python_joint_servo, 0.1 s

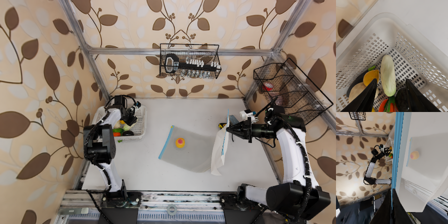R joints -15 73 79 -86 -65 12, 238 -210 323, 30 86 -41, -15 -38 -91, 3. L joints 5 108 79 -35 11 44, 454 310 106, 45 -15 -88, -63 -75 -20, 57. Camera -123 62 889, 63 1 -78, 1 -100 0
right.servo_j([-0.260, 1.273, 1.375, -1.495, -1.142, 0.209])
right.gripper.move(0.003)
left.servo_j([0.082, 1.882, 1.386, -0.613, 0.190, 0.773])
left.gripper.move(0.057)

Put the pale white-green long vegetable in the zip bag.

right.gripper.move(0.000)
left.servo_j([0.088, 1.812, 1.287, -0.504, 0.143, 0.772])
left.gripper.move(0.058)
